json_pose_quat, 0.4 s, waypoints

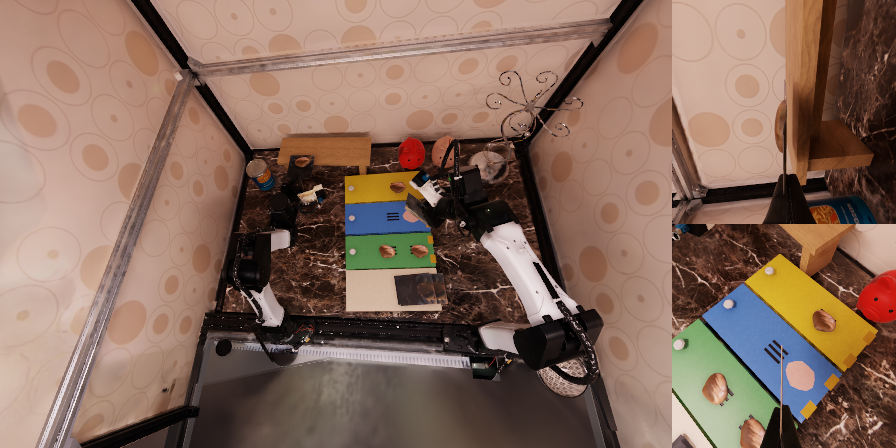R 358 -131 229, 45 49 -75, 73 -68 0, 2. L 519 283 142, 99 -5 -11, -11 2 -99, 2. Camera 0 0 962, 37 15 -92, 5 -99 -14
{"right": {"position": [0.358, -0.131, 0.229], "rotation": [0.142, -0.858, -0.371, -0.325], "gripper": 0.002}, "left": {"position": [0.519, 0.283, 0.142], "rotation": [0.460, -0.511, 0.544, -0.481], "gripper": 0.002}}

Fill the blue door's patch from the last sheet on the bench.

{"right": {"gripper": 0.000}, "left": {"position": [0.430, 0.175, 0.152], "rotation": [0.375, -0.429, 0.640, -0.515], "gripper": 0.000}}
